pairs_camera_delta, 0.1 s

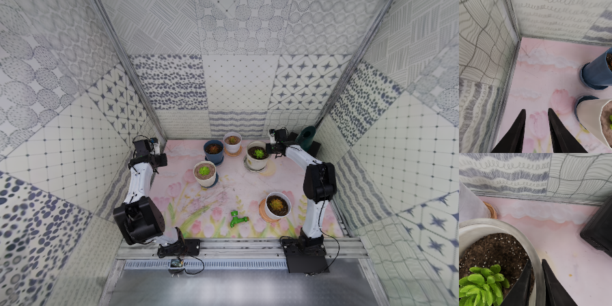R 262 -29 990, -13 0 99, 99 -7 13, 15. L -376 37 837, -8 -3 100, 99 -11 8, 36. Camera 887, 0 -62 -78

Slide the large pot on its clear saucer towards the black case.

R: position x=+43 y=-13 z=+5 rotation rx=+1.0 ry=+3.2 rz=+3.3 grip=-15 | L: grip=-1
